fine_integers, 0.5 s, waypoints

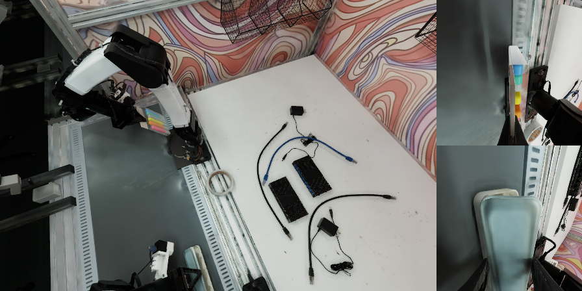R -153 -126 38, 72 -2 -69, 69 0 72, 48. L -157 405 101, 54 0 -84, 84 2 54, 1. Camera -62 -102 710, 18 44 -88, 92 -38 0
-15340,-12583,3838,17455,17365,7229,4808,-15682,40467,10087,18722,19127,5566,147

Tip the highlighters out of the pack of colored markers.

-15118,-12627,3851,17137,17207,7536,6224,-16945,40120,9984,19383,19299,4912,0
